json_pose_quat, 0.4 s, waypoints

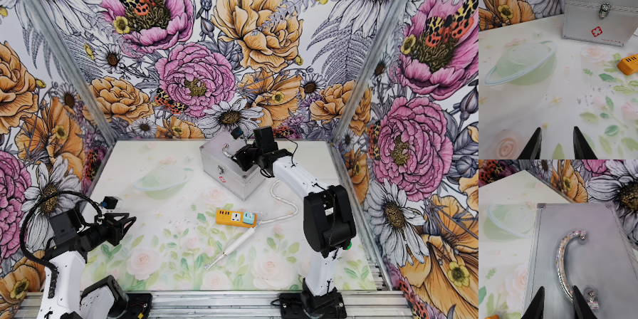R 467 -63 197, 53 62 -58, 75 -66 -1, 29. L 238 299 135, 74 -46 -50, -51 -86 4, 31. Camera -130 -69 868, 65 -1 -76, 0 -100 1
{"right": {"position": [0.467, -0.063, 0.197], "rotation": [0.195, -0.809, -0.365, -0.417], "gripper": 0.029}, "left": {"position": [0.238, 0.299, 0.135], "rotation": [0.150, 0.838, -0.218, 0.478], "gripper": 0.031}}

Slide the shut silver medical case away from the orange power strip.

{"right": {"rotation": [0.195, -0.809, -0.364, -0.418]}, "left": {"position": [0.242, 0.312, 0.147], "rotation": [0.162, 0.795, -0.239, 0.533]}}
